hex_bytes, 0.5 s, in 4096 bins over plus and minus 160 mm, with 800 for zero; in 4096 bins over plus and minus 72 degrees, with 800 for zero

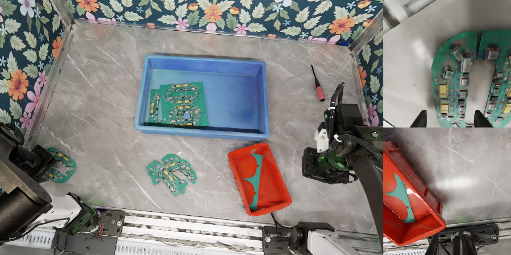R 326 670 149, -1 100 -1, 96 0 -26, 18. L -431 800 179, 5 100 -4, 55 0 83, 46. Camera 824, 2 92 38, 100 -2 0

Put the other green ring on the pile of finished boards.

800800800800800800CE87FE8018028038058007EE
